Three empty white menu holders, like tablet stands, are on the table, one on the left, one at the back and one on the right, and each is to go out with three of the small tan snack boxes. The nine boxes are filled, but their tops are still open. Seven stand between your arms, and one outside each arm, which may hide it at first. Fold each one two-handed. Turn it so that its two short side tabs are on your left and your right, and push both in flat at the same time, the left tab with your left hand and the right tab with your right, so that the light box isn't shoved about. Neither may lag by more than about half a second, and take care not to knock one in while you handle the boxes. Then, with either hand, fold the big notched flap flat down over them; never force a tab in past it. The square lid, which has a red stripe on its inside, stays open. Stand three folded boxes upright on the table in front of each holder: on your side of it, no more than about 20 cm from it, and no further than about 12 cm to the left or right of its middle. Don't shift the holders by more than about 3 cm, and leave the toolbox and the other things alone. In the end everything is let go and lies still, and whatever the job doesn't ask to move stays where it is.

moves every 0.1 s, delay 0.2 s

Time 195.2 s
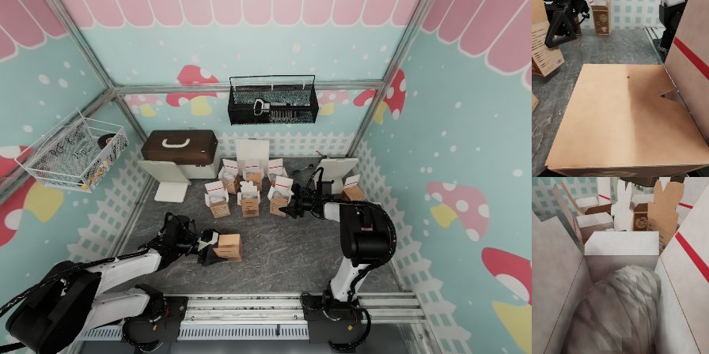C550 R516678361410532528531502595069 L463677310595531500501497400070

R498498490499496501500 L493503502500494501504
R496495479499493502500 L487506504499488501500
R494497465497491502500 L476509505496483502490
R491499454496490503500 L469512507494481502490
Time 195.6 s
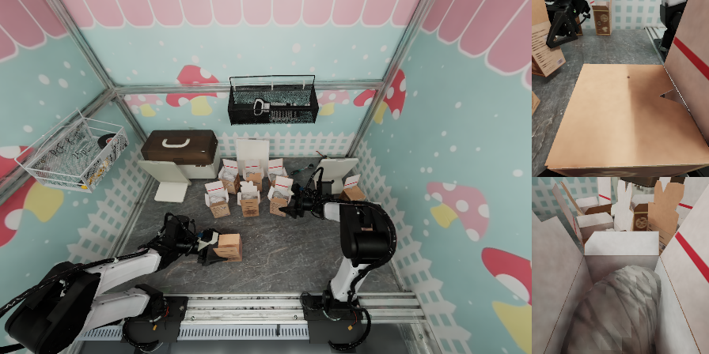C550 R516678361410533528530502595069 L462677310595531502503499400070

R488501448497491503500 L464508512495480501504
R484503448497491502500 L463507511496482500500
R481502454498492502500 L463508510495483499490
R480499461500493501500 L465508509496484499490
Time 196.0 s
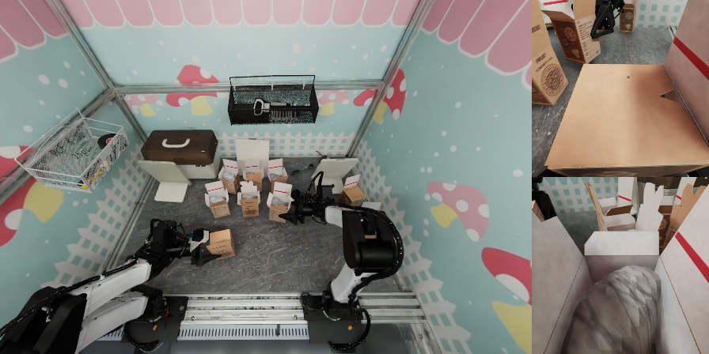C550 R514678350408533522524502597069 L453677314593532521522499403070

R478499465500495501500 L466506508497486498504
R477500468500496500500 L466504508498486498500
R474501473500497500500 L465502511499486498490
R472501477499498499500 L465501513499486498490
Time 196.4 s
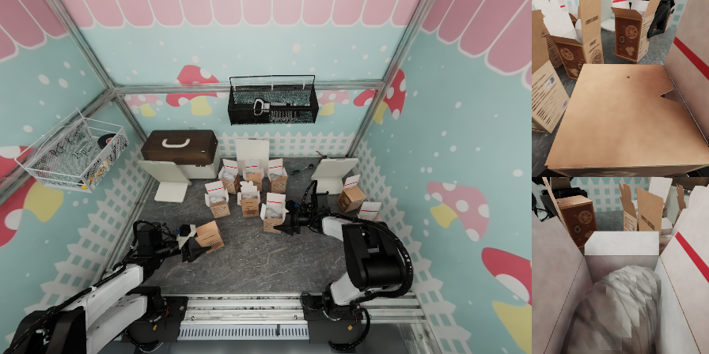C550 R507677338406532515516501599069 L441677320586532540543498410070

R468504483498498499500 L466498515501486499504
R466505488498498499500 L466495518503486500500
R464501498500498500500 L464493520504485500490
R463498505501498501500 L461492522504483500490
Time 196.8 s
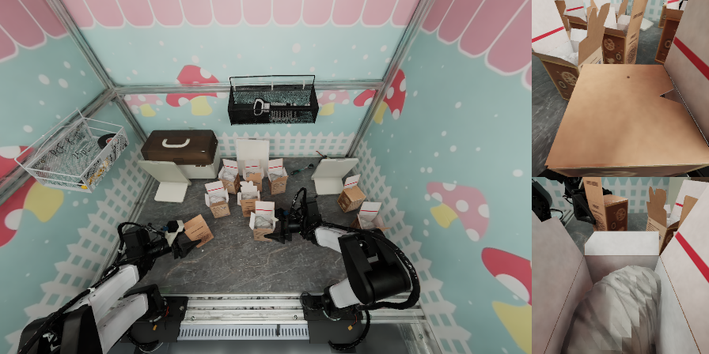C550 R496676330406532508508499600069 L429677326576532556560498420070

R465502508500499501500 L459493523504482501504
R467502510501499501500 L457494524503481501500
R479512505500500500500 L455495524503480501490
R490521500498501498500 L453495524503479501490
